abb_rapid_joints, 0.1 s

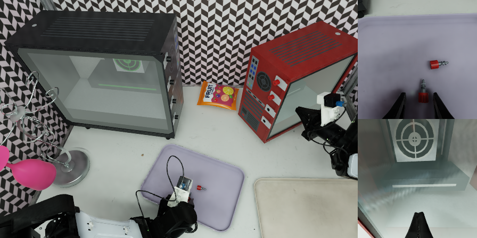R joints -17 112 49 55 -47 -5, 489 -322 152, 86 51 -11, 51 -86 -2, 0. L joints -61 98 27 24 -31 -27, 241 44 21, 73 -27 -63, -35 -93 -1, 38. Camera 2 -2 725, 62 9 -78, 5 -100 -8
T_ROB_R: MoveAbsJ [-17.4,111.9,49.0,54.9,-47.3,-4.9], vmax, fine, tool0;
T_ROB_R: g_MoveTo 0.0;
T_ROB_L: MoveAbsJ [-61.4,97.6,27.4,23.9,-31.5,-27.1], vmax, fine, tool0;
T_ROB_L: g_MoveTo 38.0;

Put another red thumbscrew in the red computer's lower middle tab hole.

T_ROB_L: MoveAbsJ [-61.3,99.4,26.9,27.9,-30.3,-25.8], vmax, fine, tool0;
T_ROB_L: g_MoveTo 37.6;
